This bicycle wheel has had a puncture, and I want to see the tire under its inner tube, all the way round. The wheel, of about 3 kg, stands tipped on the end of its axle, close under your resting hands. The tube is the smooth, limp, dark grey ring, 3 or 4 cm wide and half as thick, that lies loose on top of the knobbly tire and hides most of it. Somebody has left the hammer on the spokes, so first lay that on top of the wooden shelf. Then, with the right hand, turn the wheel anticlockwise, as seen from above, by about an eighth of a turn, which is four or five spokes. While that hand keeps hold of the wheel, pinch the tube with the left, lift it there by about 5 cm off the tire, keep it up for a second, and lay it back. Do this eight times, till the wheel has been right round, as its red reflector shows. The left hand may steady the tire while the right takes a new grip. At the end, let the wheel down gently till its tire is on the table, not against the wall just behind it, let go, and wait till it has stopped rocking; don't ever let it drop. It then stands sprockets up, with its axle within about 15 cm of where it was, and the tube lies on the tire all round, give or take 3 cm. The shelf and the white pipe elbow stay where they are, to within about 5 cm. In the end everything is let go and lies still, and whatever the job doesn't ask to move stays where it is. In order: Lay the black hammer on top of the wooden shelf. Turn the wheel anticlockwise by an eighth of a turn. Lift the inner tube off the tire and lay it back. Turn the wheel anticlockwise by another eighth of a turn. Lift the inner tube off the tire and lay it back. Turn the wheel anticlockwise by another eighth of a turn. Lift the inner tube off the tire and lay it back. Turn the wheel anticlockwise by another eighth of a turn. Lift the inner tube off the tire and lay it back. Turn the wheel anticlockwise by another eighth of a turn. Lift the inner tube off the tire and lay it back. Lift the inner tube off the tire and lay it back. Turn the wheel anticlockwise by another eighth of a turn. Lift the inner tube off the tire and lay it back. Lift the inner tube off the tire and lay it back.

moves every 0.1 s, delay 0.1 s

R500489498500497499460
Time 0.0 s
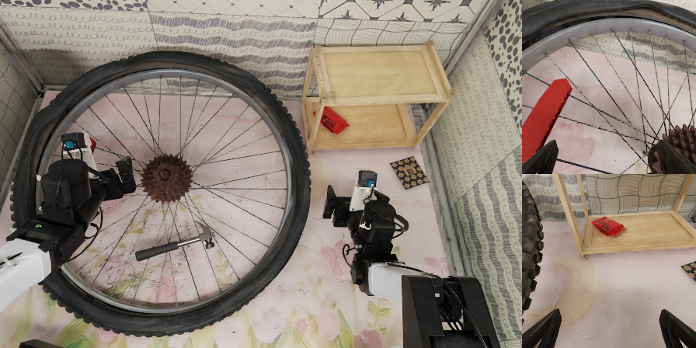C561 R557693352497540591600504501093 L421672354500549587598482510093

R500477497500493498460
R498454494501487496476
R498435494502482495495
R482433489501474493500
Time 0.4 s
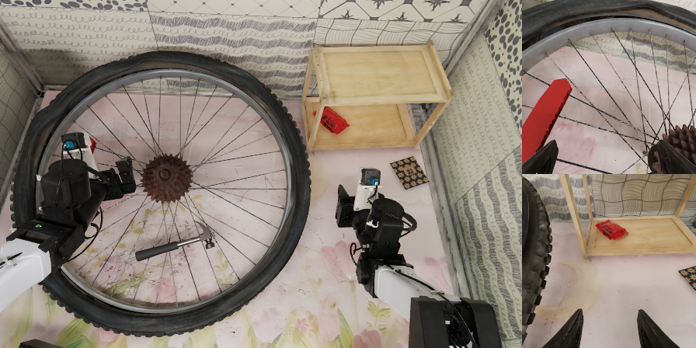C561 R558685351493540592600502507051 L421672354500549587598482510093

R465444480497467491500
R441476471493461489500
R428498466492460489500
R419511464493459489500
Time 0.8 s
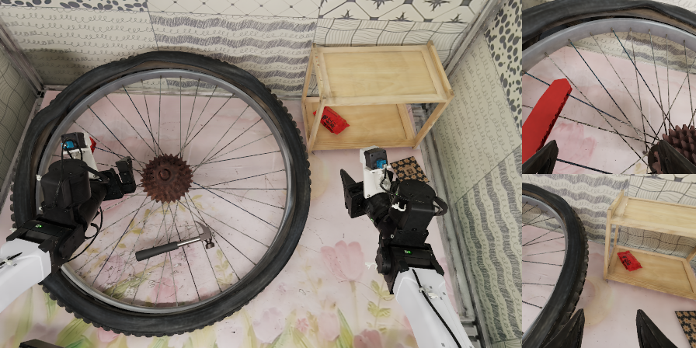C561 R549665348471537588594492534050 L421672354500549587598482510093

R418508464495460489500
R422497468500462489500
R424493471502463489500
R426496472501463489500
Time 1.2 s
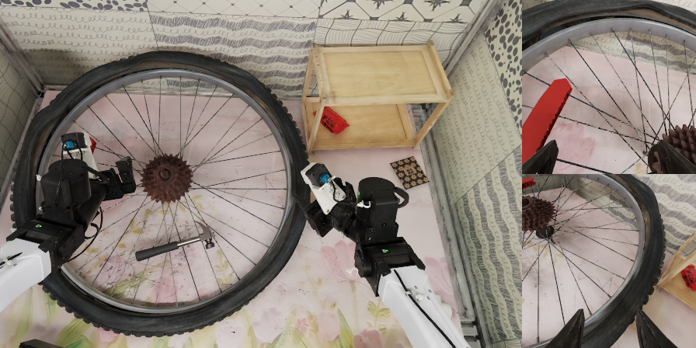C561 R522668338443547568570485570050 L421672354500549587598482510093

R427499471500464489500
R428499470500464490500
R428499469501464490500
R429503468501465490500
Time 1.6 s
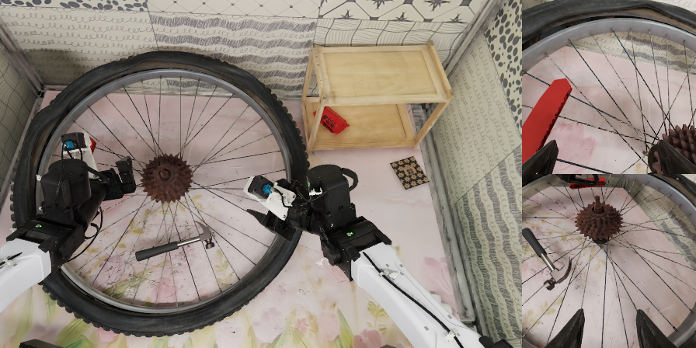C561 R497668331427554543537479590050 L421672354500549587598482510093

R430507467500465490500
R434515467500467491500
R438520467499469492500
R448521470499474493500
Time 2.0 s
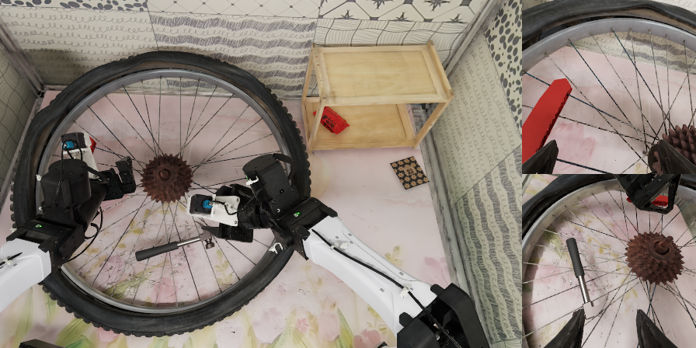C561 R473671323423561516501476597050 L421672354500549587598482510093

R455518473499478494500
R469511480499483496500
R477506484499487498500
R488502489499491499500
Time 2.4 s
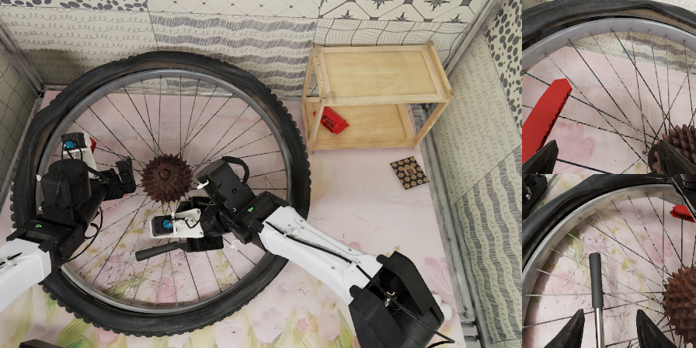C561 R459678317425567501480477595050 L421672354500549587598482510093

R494500491498494500500
R497498492498496500500
R497498493498497500500
R497497493498497500500
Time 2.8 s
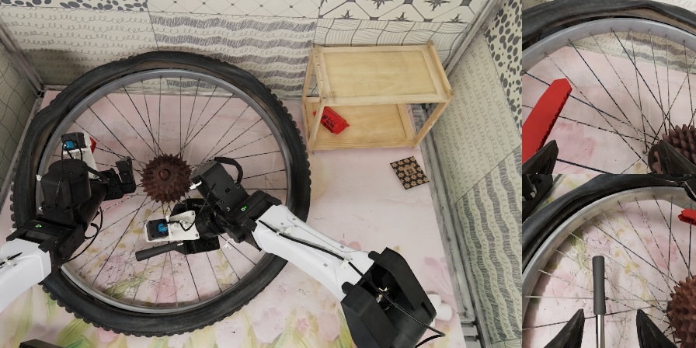C561 R458679316426567498476476594050 L421672354500549587598482510093

R497497493498497500500
R497498494498497501500
R498499496
R499501498
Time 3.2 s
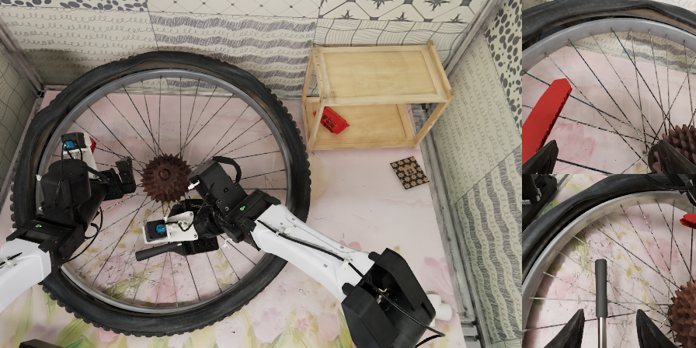C561 R457678315426567496474477594050 L421672354500549587598482510093

hold
hold
hold
hold
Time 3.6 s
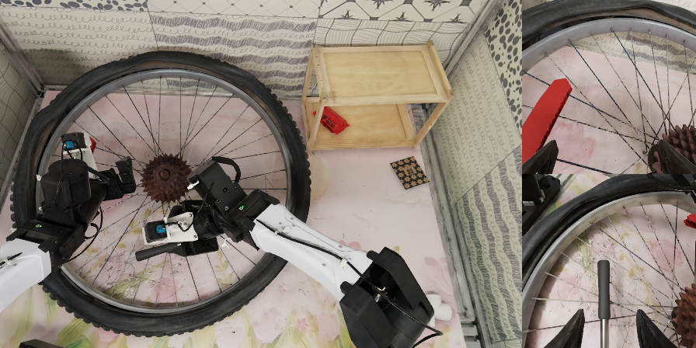C561 R457679314426567495473478594050 L421672354500549587598482510093

R500507501
R501515501500499500500
R501529502500498501500
R503543502500497501500
R502547503
R498541505
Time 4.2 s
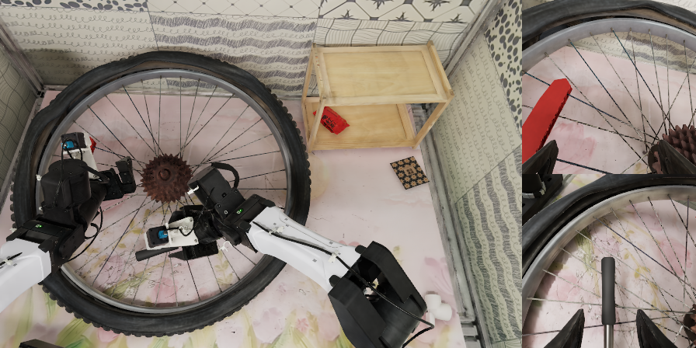C561 R456687313426567492470479593050 L421672354500549587598482510093

R496525508502500502500
R496516508502500503500
R499509505
R501506504
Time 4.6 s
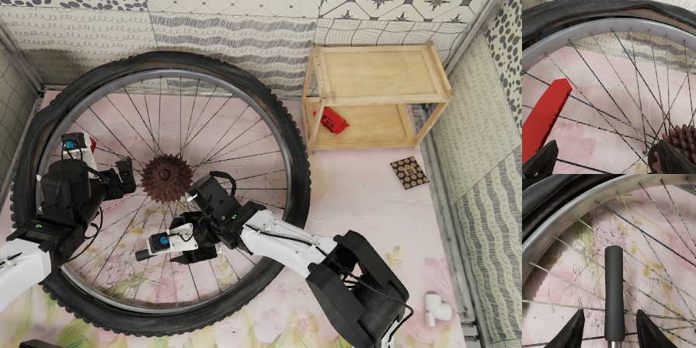C561 R455695314426567491469479593050 L421672354500549587598482510093

R503505503
R504506502
R505507502
R505506502
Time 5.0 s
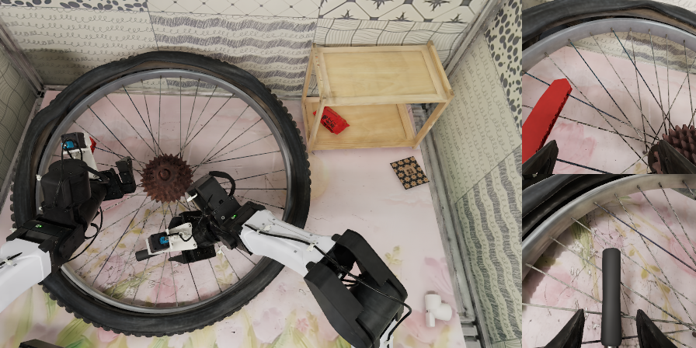C561 R454695315425566491469477592050 L421672354500549587598482510093

R505506501
R504505501
R502503500
hold
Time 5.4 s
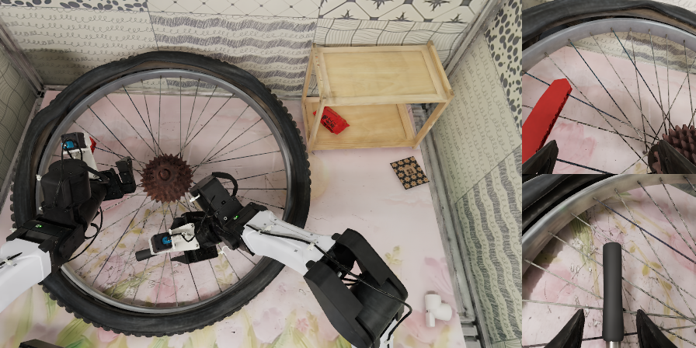C561 R455696315425566491470478593050 L421672354500549587598482510093

hold
hold
R500500500500500500460
R500500500500500500460
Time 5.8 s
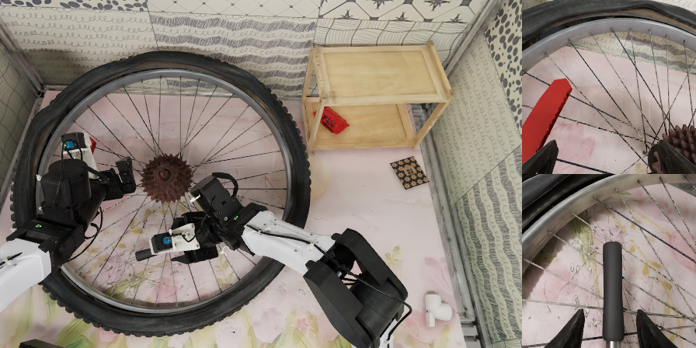C561 R455696315425566491470478593040 L421672354500549587598482510093

R500500500500500500469
R500500500500500499482
R500500499500500499482
R500500500500500499482
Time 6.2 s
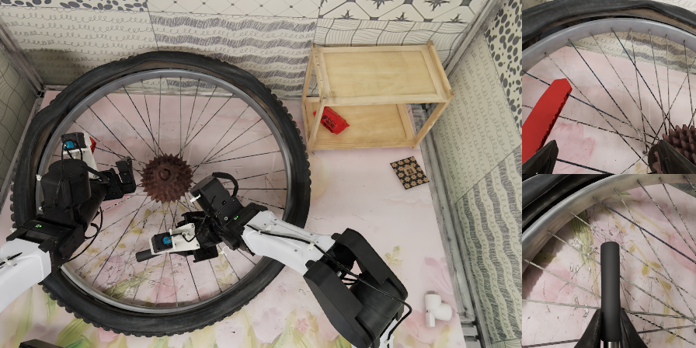C561 R455696315425566492470477593018 L421672354500549587598482510093

R500500500
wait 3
R501494499
R501488497
R502475495
R502461494
R503447492
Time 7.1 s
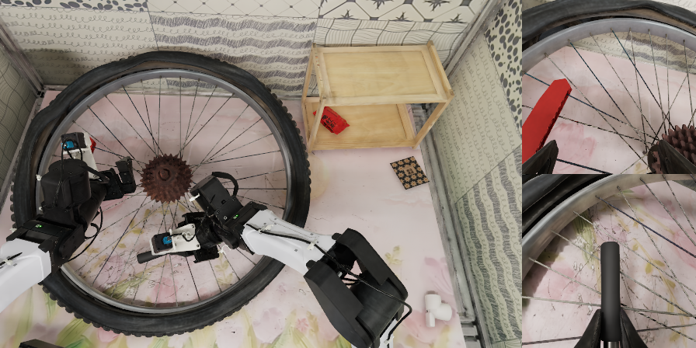C561 R456697314427568490469481593018 L421672354500549587598482510093

R500433492504501504490
R495438495506500507490
R494452498505500507490
R495469500504501506490
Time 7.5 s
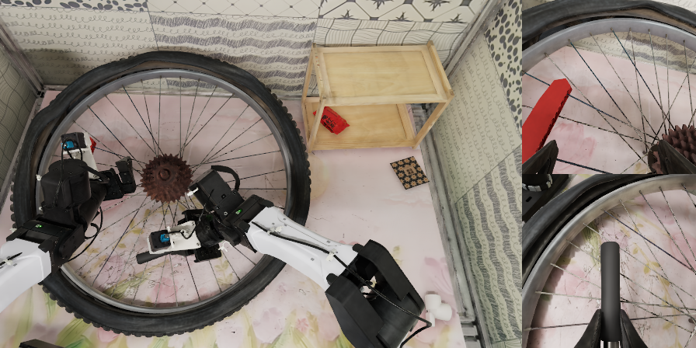C561 R458686312429569490469482593018 L421672354500549587598482510093

R495477500503501505490
R494476502504501506490
R493476502505500506490
R493476502505500506490
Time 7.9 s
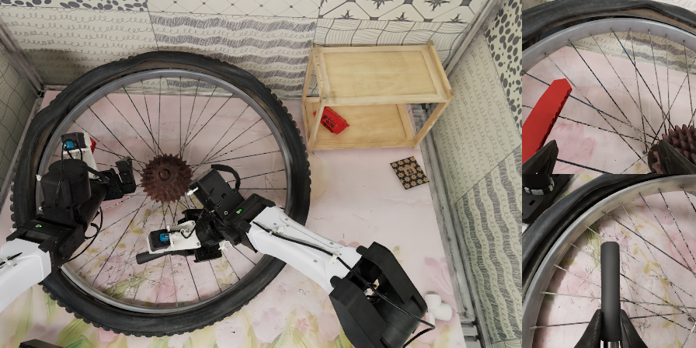C561 R458685311429570489470483594018 L421672354500549587598482510093

R494478503505500506490
R494484503504500505490
R496492504502500503490
R497498502
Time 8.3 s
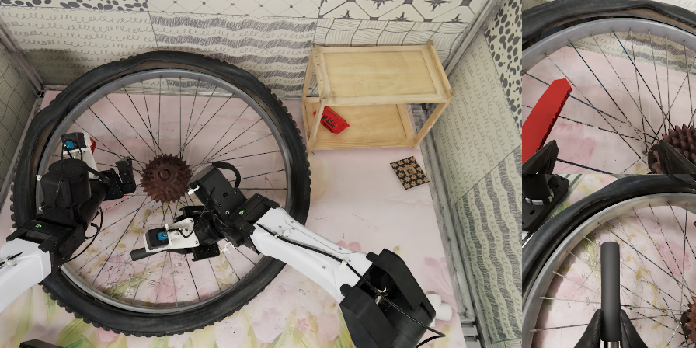C561 R457680311426567492470478593018 L421672354500549587598482510093

R499501501
R500503500
R500504500
R500504500
R500504500
R500504500
R500504500
R500504500
R500503500
R507494500499503500490
R515486500499506500490
R530469501499512501490
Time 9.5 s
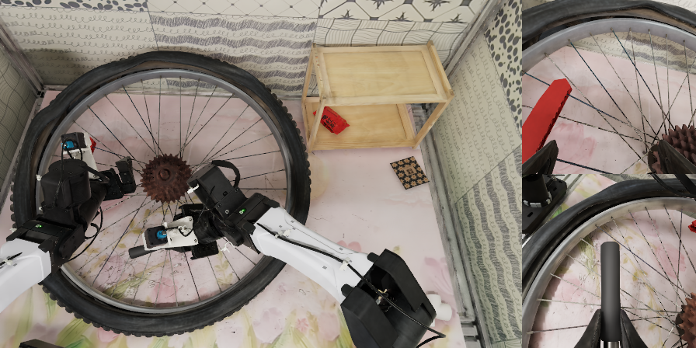C561 R457679312425566493471478593018 L421672354500549587598482510093

R543453501499517502490
R558452515498524503490
R565460527497528502490
R570480537494530500490
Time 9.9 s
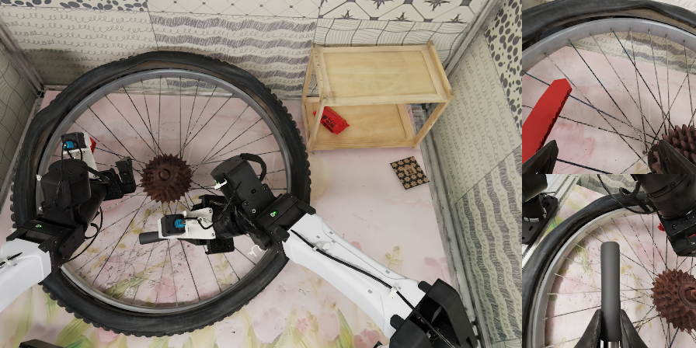C561 R468663314421561505487475596018 L421672354500549587598482510093

R570494540492531499490
R569498540492531499490
R568495538493530501490
R567489539494530502490
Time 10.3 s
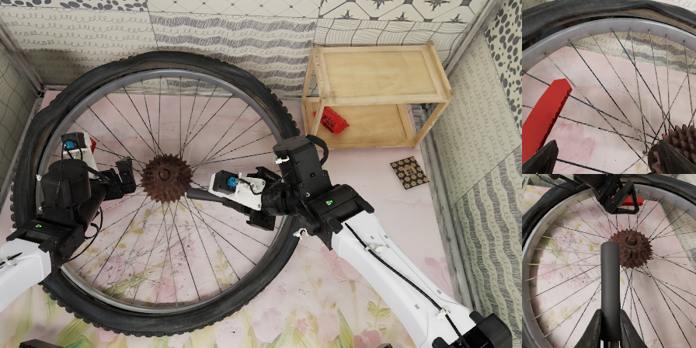C561 R489657329424559527519480596018 L421672354500549587598482510093

R567488539495530502490
R566487539495530503490
R565482540496530503490
R565477543498530503490
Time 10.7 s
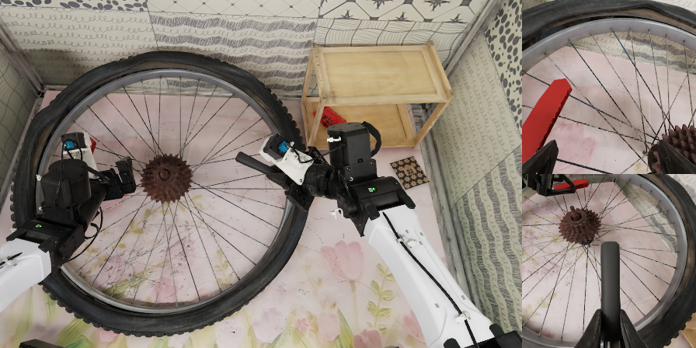C561 R511655343434559546549487586018 L421672354500549587598482510093

R564478544498530503490
R565485545496531503490
R566491545494531503490
R566492546494532503490
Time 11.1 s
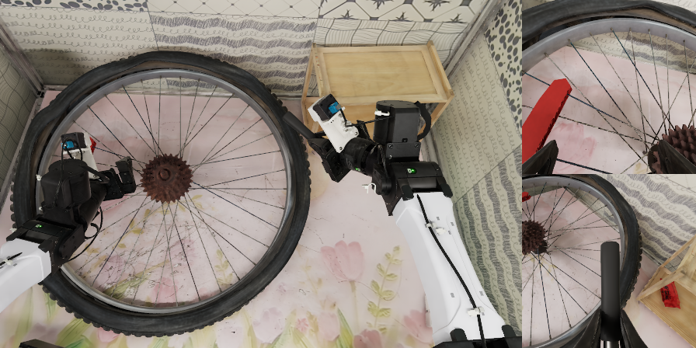C561 R531647357448556564573489568018 L421672354500549587598482510093

R566491548495532503490
R559497555495530503490
R554503560496529503490
R548511565496527503490
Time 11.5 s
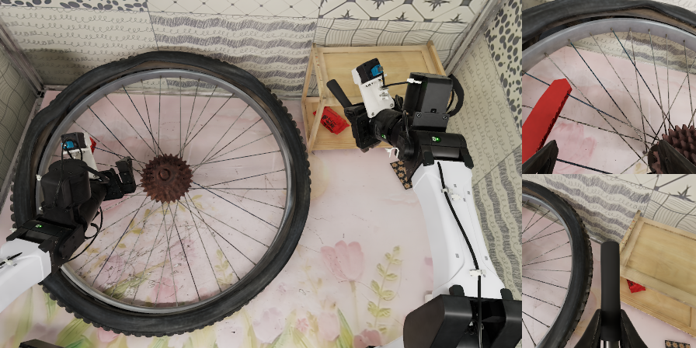C561 R549644374466557574589495545018 L421673354500549587598482510093

R546514566496527502490
R545512567497526502490
R545509565498525501490
R537510555498521501490
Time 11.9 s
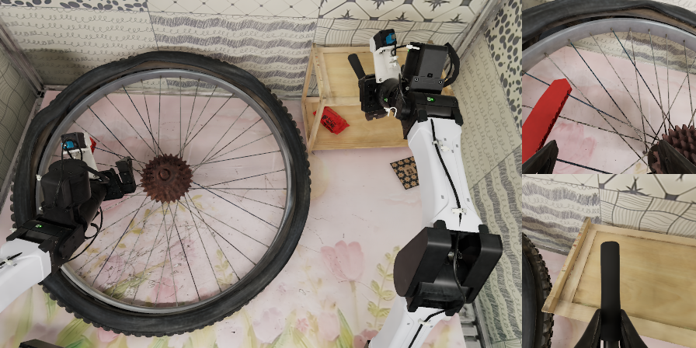C561 R560648397480559578597500524018 L421673354500549587598482510093

R529514545497516500490
R520516529496511500490
R515515519496508499490
R512518508496506499490
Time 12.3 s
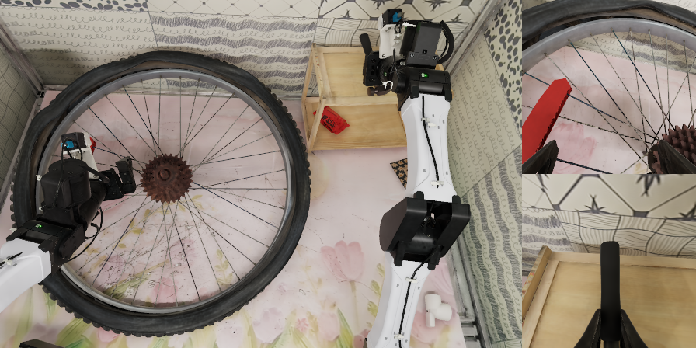C561 R566651413489558581599501513018 L421673354500549587598482510093

R510519505497505498490
R509520502497505498490
R510516503499505498490
R509505503502504498490
